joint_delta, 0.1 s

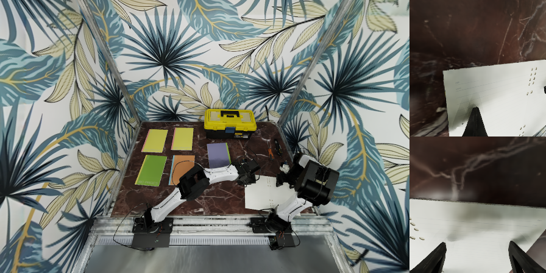R joints -32 98 57 -59 1 -27, 201 -432 20, -17 9 -98, -10 -99 -7, 79. L joints -66 139 113 -34 4 -63, 230 -233 16, 12 -48 -87, -11 -88 46, 0. Camera -137 46 906, 63 -1 -78, 0 -100 1

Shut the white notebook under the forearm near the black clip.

R536534529520479536501 L529530512456500527500
